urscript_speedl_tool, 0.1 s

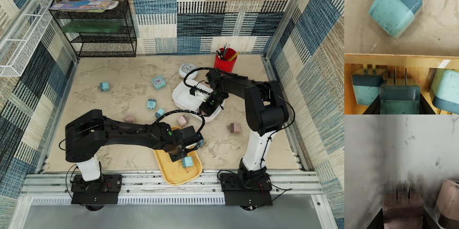R 139 829 510, -30 96 1, 57 17 80, 42. L 11 822 315, 17 96 24, 36 16 -92, 41. Camera 860, -2 86 52, 100 2 0

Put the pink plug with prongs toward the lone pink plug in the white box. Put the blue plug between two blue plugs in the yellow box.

speedl(in_tool([0.000, 0.000, 0.000, 0.00, 0.00, 0.00]), a=5) # right
rq_move(255) # right
speedl(in_tool([0.000, 0.000, 0.000, 0.00, 0.00, 0.00]), a=5) # left
rq_move(255) # left
